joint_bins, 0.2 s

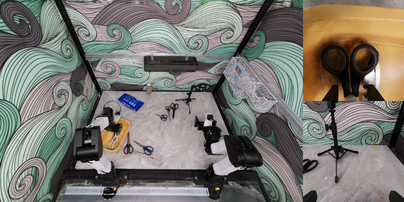R joints -1 91 11 72 2 -2, 364 -318 125, 99 -6 -12, -5 -100 4, 89. L joints 8 94 51 -33 5 21, 315 332 27, 25 -6 -97, -23 -97 0, 34. Camera -124 65 893, 64 0 -77, 1 -100 1

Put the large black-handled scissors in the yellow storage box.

128 128 128 128 128 128 255 128 120 140 106 128 127 101
